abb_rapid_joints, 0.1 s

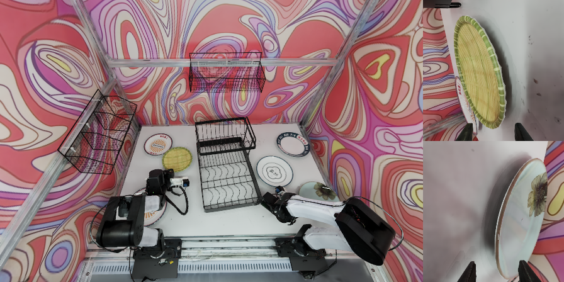R joints 40 75 22 -54 51 26, 156 -343 44, 36 -71 -60, 19 -58 79, 36. L joints 0 83 16 35 7 95, 340 286 51, 84 -11 -53, -53 7 -85, 35. Camera -117 67 877, 63 0 -77, -1 -100 -1
T_ROB_R: MoveAbsJ [40.1,74.9,22.0,-53.7,50.9,26.0], vmax, fine, tool0;
T_ROB_R: g_MoveTo 35.8;
T_ROB_L: MoveAbsJ [0.1,82.6,15.5,34.8,6.9,95.2], vmax, fine, tool0;
T_ROB_L: g_MoveTo 35.3;

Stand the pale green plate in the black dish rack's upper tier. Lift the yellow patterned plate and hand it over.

T_ROB_R: MoveAbsJ [40.5,75.3,21.5,-59.6,53.6,27.5], vmax, fine, tool0;
T_ROB_R: g_MoveTo 34.8;
T_ROB_L: MoveAbsJ [-0.1,82.3,15.5,34.6,6.8,95.1], vmax, fine, tool0;
T_ROB_L: g_MoveTo 35.1;
